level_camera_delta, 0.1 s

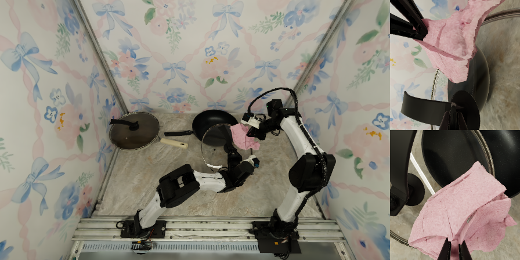R 298 681 531, -47 85 25, 42 -4 91, 9. L 212 731 455, 10 18 98, 14 97 -20, 6. Camera 882, 1 77 63, 100 -1 0

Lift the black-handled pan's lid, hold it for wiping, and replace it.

R500500500500500500491 L500502500499500500494
